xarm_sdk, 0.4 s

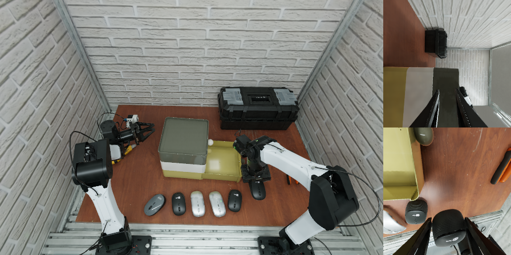R 232 -217 104, -3 -24 -97, 2 -97 24, 56. L 447 243 185, 42 -91 -1, 3 1 100, 30. Camera -122 59 880, 64 0 -77, 1 -100 1
right.set_servo_cartesian([232.3, -217.2, 104.4, 166.1, 1.8, 0.8])
right.set_gripper_position(519)
left.set_servo_cartesian([447.4, 242.6, 184.7, 90.4, 1.8, 25.0])
left.set_gripper_position(280)

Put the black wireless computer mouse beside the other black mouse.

right.set_servo_cartesian([213.3, -220.1, 38.6, 169.2, -2.3, -0.3])
right.set_gripper_position(371)
left.set_servo_cartesian([447.3, 242.5, 184.8, 90.4, 1.8, 25.0])
left.set_gripper_position(277)
